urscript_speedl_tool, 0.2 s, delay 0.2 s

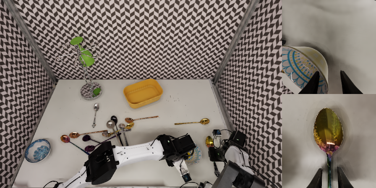R 373 871 295, 0 95 32, 100 0 1, 27. L 187 842 266, 37 92 13, -86 40 -32, 38. Camera 889, 0 78 62, 100 0 0

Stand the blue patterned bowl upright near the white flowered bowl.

speedl(in_tool([-0.008, -0.030, -0.086, 0.01, 0.05, 0.00]), a=5) # right
rq_move(179) # right
speedl(in_tool([0.002, 0.003, -0.041, 0.09, 0.01, 0.02]), a=5) # left
rq_move(151) # left
